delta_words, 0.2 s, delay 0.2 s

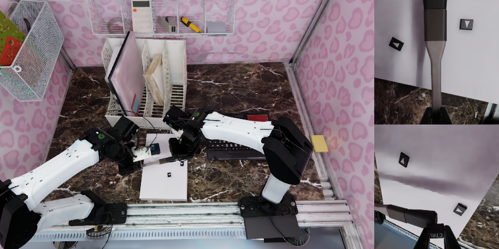R -53 775 304, -36 92 -14, 90 38 20, 16. L -191 779 277, 27 96 4, 23 -3 -97, 10. Camera 875, -2 87 50, 100 2 0

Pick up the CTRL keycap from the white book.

R left 3 up 12 away 5 tipaway 1 tipleft 3 close 6 L right 1 up 13 away 3 tipaway 1 close 10
